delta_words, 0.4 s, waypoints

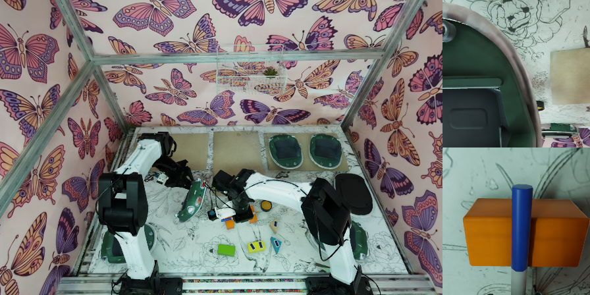R 53 839 351, 1 100 0, -26 0 96, 25. L -125 753 436, 58 80 -16, 24 2 97, 21. Camera 883, -1 77 63, 100 2 0

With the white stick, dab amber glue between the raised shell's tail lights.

R right 2 down 5 cw 2 close 1 L right 1 away 1 tipaway 0 close 21
